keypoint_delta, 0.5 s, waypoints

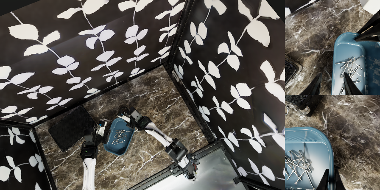R -103 1320 156, -58 81 10, 36 15 92, 7. L -229 1269 86, 34 76 56, 93 -17 -33, 42. Camera 1415, 1 97 25, 100 -1 0

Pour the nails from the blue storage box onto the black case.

R500536495512507494507506481 L505520500500503493509504492
